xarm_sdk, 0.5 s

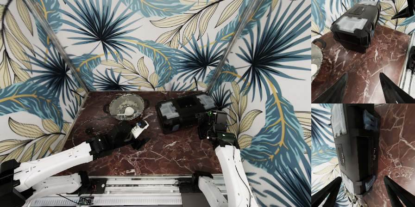R 286 -327 207, 69 2 -72, -70 -20 -68, 93. L 223 -11 194, 47 -66 -59, -82 -58 0, 71. Camera -39 -63 796, 62 -2 -78, -1 -100 1
right.set_servo_cartesian([286.2, -326.7, 207.3, -136.6, -7.2, -81.0])
right.set_gripper_position(850)
left.set_servo_cartesian([222.6, -11.2, 193.7, -179.9, -53.9, -54.8])
left.set_gripper_position(649)

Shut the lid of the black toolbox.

finish()
